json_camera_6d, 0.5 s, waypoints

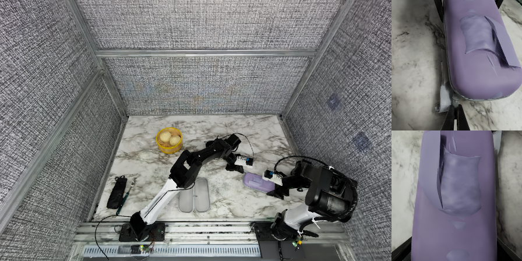R 389 294 888, -51 41 76, 32 -73 61, 83. L 257 229 947, 63 69 34, -45 69 -57, 4. Camera 905, -1 -63 -77
{"right": {"position": [0.389, 0.294, 0.888], "rotation": [-0.799, -0.552, -0.238, 0.322, -0.728, 0.606], "gripper": 0.083}, "left": {"position": [0.257, 0.229, 0.947], "rotation": [0.631, -0.211, -0.747, -0.446, 0.689, -0.571], "gripper": 0.004}}

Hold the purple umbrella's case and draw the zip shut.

{"right": {"position": [0.383, 0.295, 0.887], "rotation": [-0.779, -0.569, -0.265, 0.319, -0.722, 0.614], "gripper": 0.092}, "left": {"position": [0.257, 0.226, 0.946], "rotation": [0.630, -0.204, -0.749, -0.444, 0.696, -0.564], "gripper": 0.020}}
